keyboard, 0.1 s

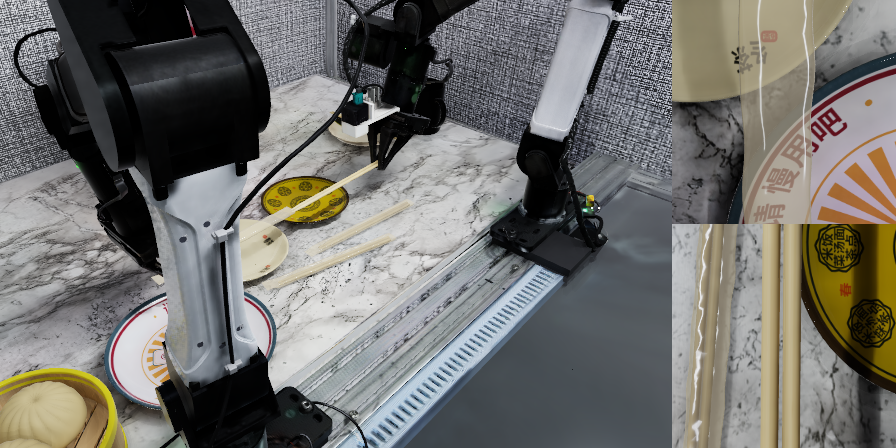R 72 437 821, -27 93 -27, -71 0 70, 9. L -204 438 540, 16 97 18, 72 1 -69, 14. Camera 516, 0 57 82, 100 0 0

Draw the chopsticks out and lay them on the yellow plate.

R> d1 w1 x9 L> a1 s1 x6
